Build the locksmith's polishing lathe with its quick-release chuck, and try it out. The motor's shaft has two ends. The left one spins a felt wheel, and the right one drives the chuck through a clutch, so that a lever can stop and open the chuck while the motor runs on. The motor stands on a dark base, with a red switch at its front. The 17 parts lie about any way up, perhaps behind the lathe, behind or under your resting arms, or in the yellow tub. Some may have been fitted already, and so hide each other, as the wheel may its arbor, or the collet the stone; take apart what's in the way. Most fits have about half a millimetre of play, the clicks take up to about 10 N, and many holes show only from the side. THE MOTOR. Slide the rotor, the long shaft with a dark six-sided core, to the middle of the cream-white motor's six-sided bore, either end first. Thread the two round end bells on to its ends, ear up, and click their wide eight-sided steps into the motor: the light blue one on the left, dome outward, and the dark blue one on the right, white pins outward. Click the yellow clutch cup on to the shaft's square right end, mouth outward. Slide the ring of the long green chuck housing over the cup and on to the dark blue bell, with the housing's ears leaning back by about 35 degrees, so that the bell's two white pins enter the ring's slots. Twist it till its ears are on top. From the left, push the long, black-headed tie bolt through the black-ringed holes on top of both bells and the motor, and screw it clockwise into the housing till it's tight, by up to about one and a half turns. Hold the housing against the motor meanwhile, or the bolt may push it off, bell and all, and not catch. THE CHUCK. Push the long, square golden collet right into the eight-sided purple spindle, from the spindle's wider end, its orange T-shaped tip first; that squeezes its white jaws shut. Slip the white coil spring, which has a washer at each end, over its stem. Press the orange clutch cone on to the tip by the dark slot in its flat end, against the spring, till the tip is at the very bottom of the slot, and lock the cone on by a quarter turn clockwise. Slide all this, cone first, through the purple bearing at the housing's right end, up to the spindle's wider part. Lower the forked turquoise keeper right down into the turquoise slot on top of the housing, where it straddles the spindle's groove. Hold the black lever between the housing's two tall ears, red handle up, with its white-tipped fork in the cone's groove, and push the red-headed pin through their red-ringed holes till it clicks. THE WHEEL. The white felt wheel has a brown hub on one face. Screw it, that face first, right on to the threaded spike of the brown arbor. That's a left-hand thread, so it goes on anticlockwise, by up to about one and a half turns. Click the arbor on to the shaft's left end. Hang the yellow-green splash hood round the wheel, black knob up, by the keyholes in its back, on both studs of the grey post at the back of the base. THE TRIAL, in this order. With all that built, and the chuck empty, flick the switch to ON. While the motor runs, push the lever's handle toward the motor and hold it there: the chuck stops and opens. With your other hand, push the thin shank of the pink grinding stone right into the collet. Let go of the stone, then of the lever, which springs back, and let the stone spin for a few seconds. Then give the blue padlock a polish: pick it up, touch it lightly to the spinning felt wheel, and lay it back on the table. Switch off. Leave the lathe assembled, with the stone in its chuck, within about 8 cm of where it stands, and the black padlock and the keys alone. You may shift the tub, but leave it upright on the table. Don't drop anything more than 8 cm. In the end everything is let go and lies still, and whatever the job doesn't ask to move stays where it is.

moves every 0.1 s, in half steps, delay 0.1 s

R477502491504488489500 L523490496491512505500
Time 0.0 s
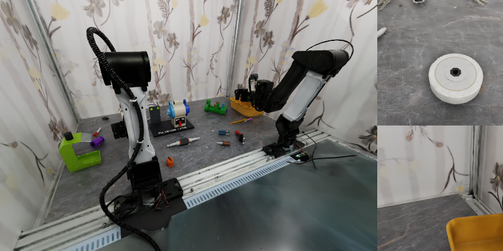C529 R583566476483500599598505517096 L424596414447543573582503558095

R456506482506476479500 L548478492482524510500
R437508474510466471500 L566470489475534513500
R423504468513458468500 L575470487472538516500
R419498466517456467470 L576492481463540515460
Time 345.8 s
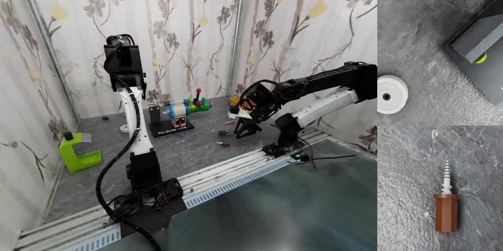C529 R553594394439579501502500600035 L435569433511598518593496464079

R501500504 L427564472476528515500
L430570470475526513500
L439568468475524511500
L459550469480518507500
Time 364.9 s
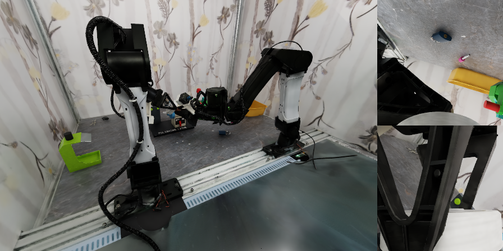C529 R486567404410511543528440575020 L486565404577560521455527585063

L501504502493496498490
L501506502487492497490
L501506502483490496490
L501506502479486494490
L501506502482488494490
L501506502485490494490
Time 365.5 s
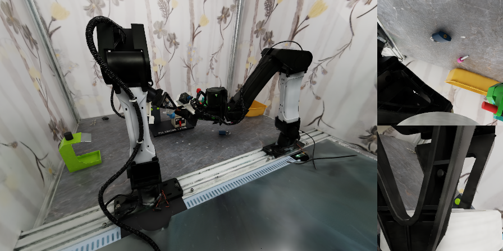C529 R486567404410511543529441575020 L486565404577560521453531583063

L501506502486492496490
L501506502489494496490
L501506502489494496490
L501506502489494496490
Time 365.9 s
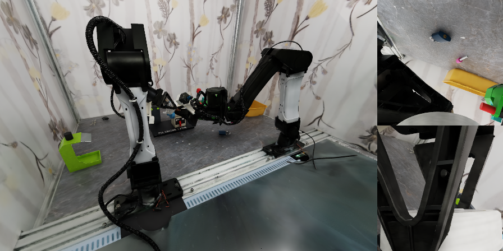C529 R486567404410511543529441575019 L486565404577560522452532582063

L501506502490496498490
L501506502493496498490
L501504502496498498490
L501504502
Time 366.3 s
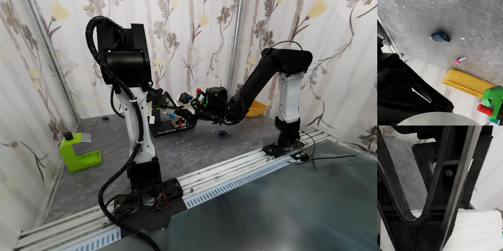C529 R486567404410511543529441575019 L486565404577560522451535580063

L501504502
L501504502
R503508503502502496490 L501504502500502500514
R504514505501502494490 L501504502500502500513
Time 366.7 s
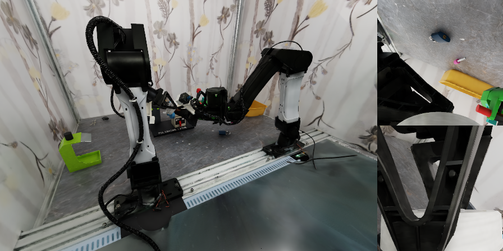C529 R486568404410511543528441575019 L486565404577560521450536579063

R505520506502502493490 L501504502500502500512
R513540513503506485490
R517554514503506479490 L493500498505502503500
R517554514503506479490 L493500498505502503500
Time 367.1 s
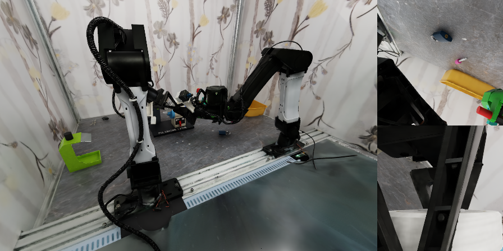C529 R485565403410508542530442576019 L487566404578559521451538578075

R518554516503506479490 L494500499516504494500
R517554514503506479490 L494498499527506485500
R518554516503506479490 L496496501536506478500
R518554516503508479490 L495490504545508473500
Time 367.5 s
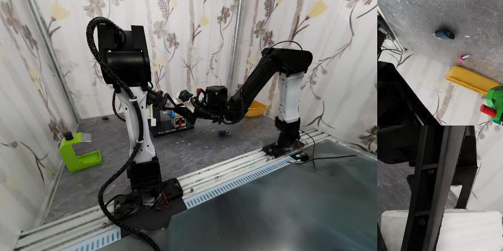C529 R485565403409508541530442576019 L487567403581554522454536581075

R518554516503508479490 L498486507549508472500
R518552516503508479490 L499482508552508469500
R517552514503506479490 L502482509551508468500
R516546513503506482490 L502480509551508465500
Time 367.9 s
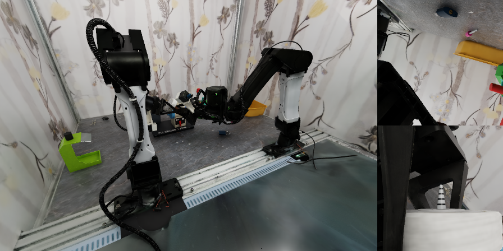C529 R486567404410510542528441576019 L487567403589536529462523589075

R512534511503504487490 L502478506538506474500
R506520510502504493490 L501478502524502482500
R502510506 L503474497515500490500
R500506503 L502476499508498491500
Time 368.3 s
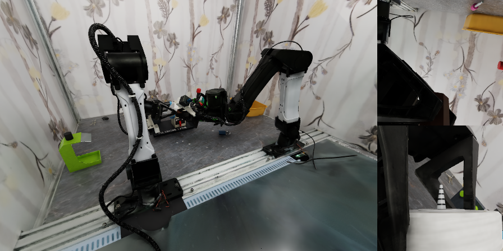C529 R487570404411515543527439575019 L487567404592524530467513593075

R498506501 L500480497504498492500
R498504501 L500482497502498493500
R498506501 L500484497
L500488500
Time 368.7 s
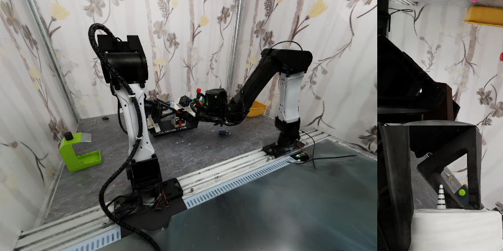C529 R487571404411515544526439575019 L487565404593521531466512593075

L500492500
L500494500
R500496500 L498496501
R500496500 L498496501
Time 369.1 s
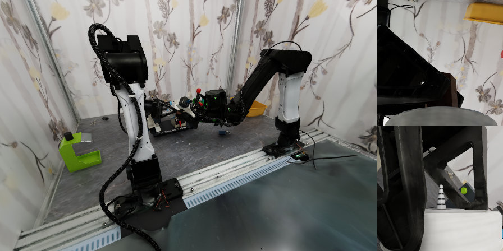C529 R487572404411515544526439574019 L487565404593520531466513593075

R500496500
R500496500
R500496500
R500496500
R500496500
hold
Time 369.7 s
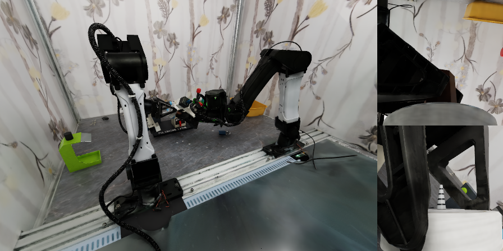C529 R487571404411515544526439574019 L487564404593520531466512593075

hold
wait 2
L503508500
L503512500499502498500
L503514500
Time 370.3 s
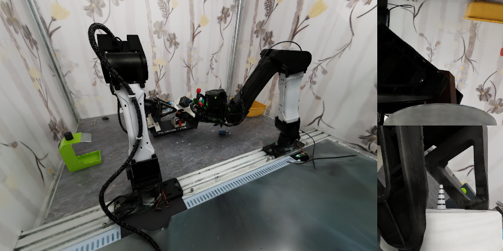C529 R487571405411515544526439574019 L487564404593520531466511593075

L507520499
L507524499496504495500
L507526499496504495500
L504524499495502497500
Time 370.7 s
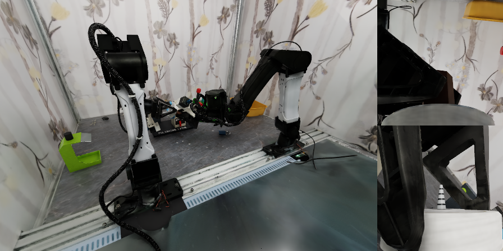C529 R487571405411515544526439574019 L487565404593520531467509594075

L506518498495502497500
L506516498495502497460
L506516498495502497460
L504516499495502497460
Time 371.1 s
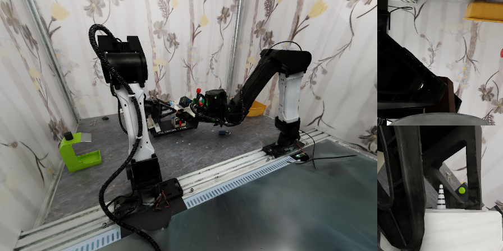C529 R487571405412515544527439574019 L487565404593519531467509594063

L504514499495502497460
R497496497 L503514497495500497460
R497494497 L503510497
R497492497 L502508496
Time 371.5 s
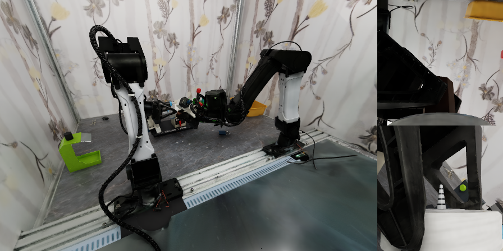C529 R488572405412516544526438574019 L487566405594518531467510594063

R496490498 L503504497
R496490498 L503504497
R497488500 L502504496
R497488500 L502502496
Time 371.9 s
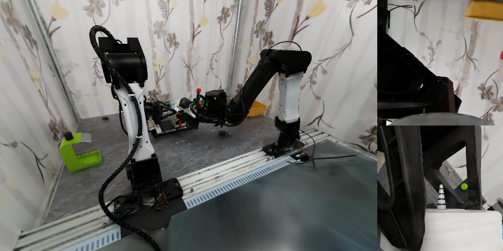C529 R488573405412517544526438574019 L487567405593517531467511594063

R496488501 L502502496
R497488500
R497488500
R496488498
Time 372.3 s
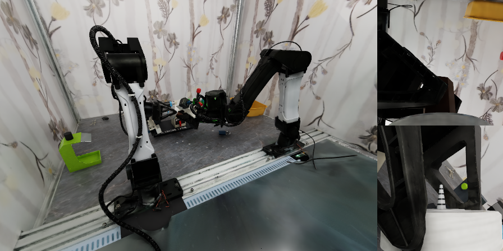C529 R488573405412517544526438574019 L487567405593517531467511594063

R497488500
R496488501
R496488501
R497492500500500503490
R499498498500500500490
R500498500500500500515
R500498500500500500515
R500498500500500500513
R503508500 L497496503
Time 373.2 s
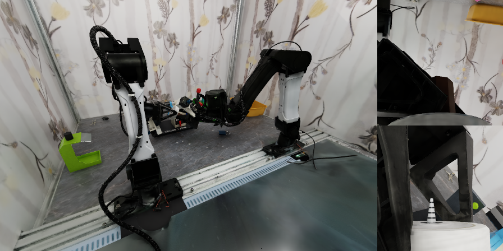C529 R487571405411515544526439575033 L488568404594518530467514594063

R503508500 L497494503
R503508503 L498494504
R503506503 L487488503
R503508500 L474482503504498499490
R525526505 L469494510514496504490
R551548512502500493500 L467512517524494506490
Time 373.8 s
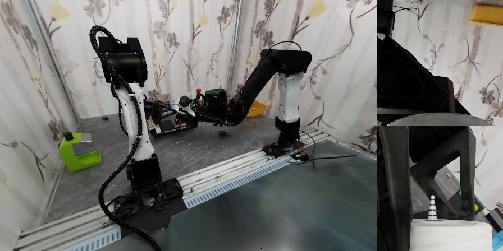C529 R487571405411514543527439575033 L487566404594519529468513594063

R553552513501502492500 L477516516524496506490
R546554530501490492500 L475524520530496511490
R531548547499478493500 L472528526536496512490
R531558562501468492500 L469534531541494515490
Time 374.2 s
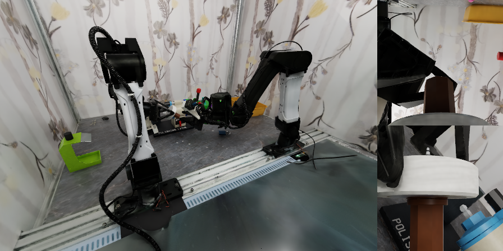C529 R493575410410515542526439575033 L484569404592521532467502594063

R529566557499458490500 L464534535545494517490
R522572539499450490500 L472526529580506530490
R522586529498444486500 L478512526614518543490
R517578502497454484500 L485506520640528555490
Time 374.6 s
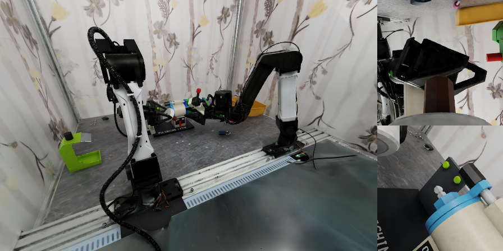C529 R497580425406514530516439578033 L482572406591523535471473592063

R512560477498464486500 L487504516654532559490
R508546460498474488500 L487504516662534563490
R507546465497482487500 L489502515666536565490
R511550475496490485500 L489502515669536565490
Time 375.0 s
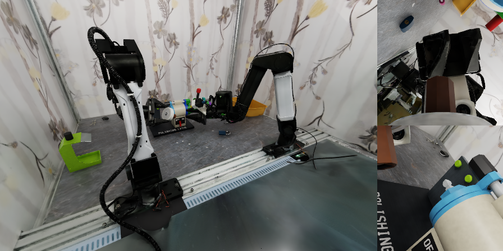C529 R497581425403513519507438578033 L482572406591524535501416554063

R512552480496492485500 L489502515669536565490
R513550484496496485500 L490502513670538566490
R508538488495498488500 L489502515672538565490
R505518493498498494500 L490500513673538567490
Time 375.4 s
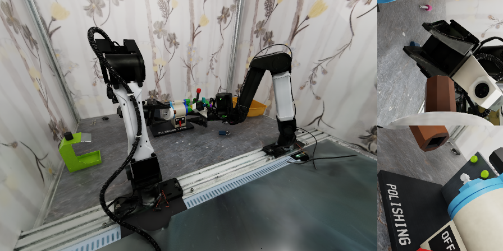C529 R499585423403518516502439579033 L482573406591524535529405492063

R502508499 L489500515673538567490
R501508502 L489500515673538567490
R501508502 L489500515673538567490
R501506502 L480510522644526557490
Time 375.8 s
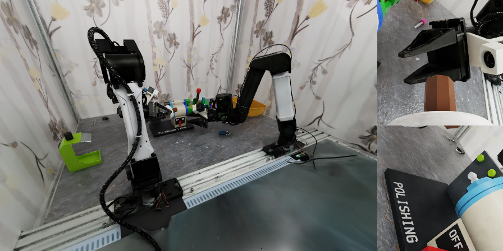C529 R499586423403519515500439579033 L482574406590524535543449425063

R501504502 L469522531615516547490
L458528540590506539490
L452528545579500536490
L450528547572498534490
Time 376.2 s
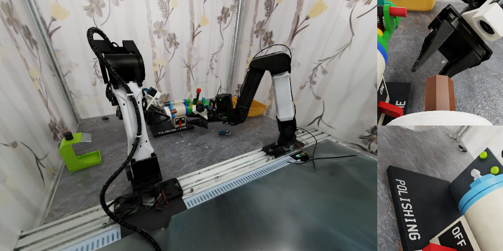C529 R499587423403520515500440580033 L478578408588526540540505409063

L450528547568498532490
L449522548567496533490
L449520548565496534490
L448516546565496534490
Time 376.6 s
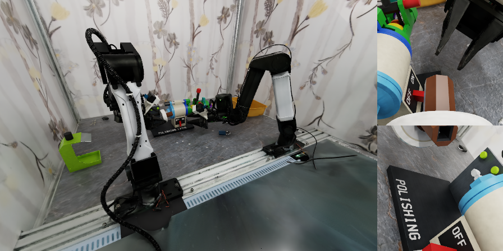C529 R499587423403520515500440580033 L473582412584528547539528412063

L446508548566498536490
L446504545565498537490
L448504544564498536490
L450502539562498537490
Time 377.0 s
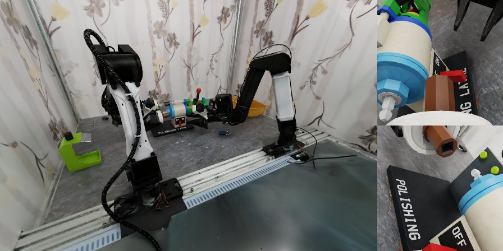C529 R499587423403520515500440580033 L466585418578528556534555424063

L447498539563496538490
L447492536562496540490
L447488536563496541490
L458488540550500531490
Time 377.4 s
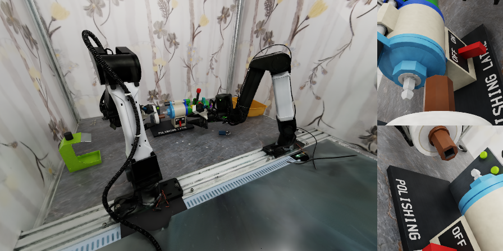C529 R499587423403520515500440580033 L460586421572527564526575439063

L469492541535502520490
L478496539523502512490
L480490535519502510490
L481484534518502509490
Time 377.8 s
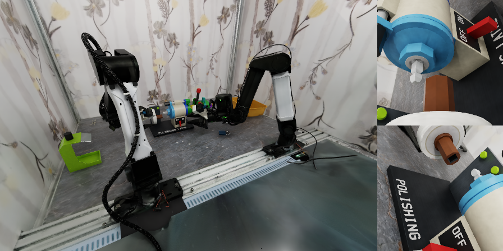C529 R499587423403520515500440580033 L457588425570527566522580444063

L484484534516502507490
L487488534514504504490
L487492534513504503490
L486490533514502504490
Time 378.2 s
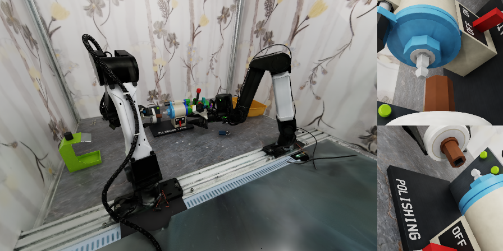C529 R499587423403520515500440580033 L457588428570527566521580444063

L489488525514502504490
L490486519514502504490
L488484517515502506490
L488484517515502506490
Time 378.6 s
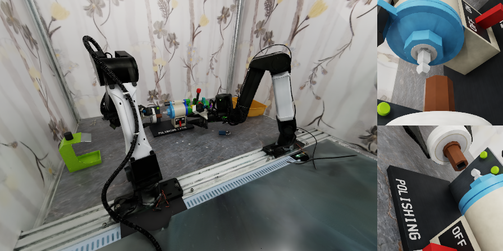C529 R499587423403520515500440580033 L457589428570528566522579443063

L488484517515502506490
L490486516515502506490
L493488511513504503490
L497490505508504501490
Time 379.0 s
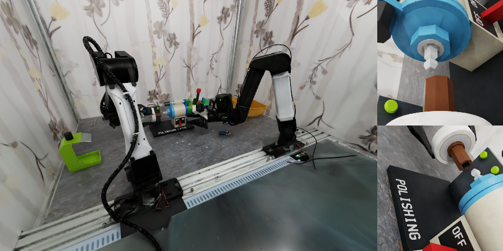C529 R499587423403520515500440580033 L455588430570527567520582446063

L498492501506504501490
L503492497
L505496496
L505498496
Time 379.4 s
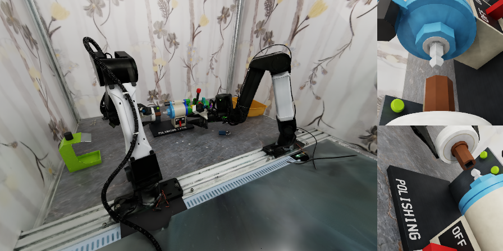C529 R499587423403520515500440580033 L455587431570526567519583448063

L503498497
hold
hold
hold
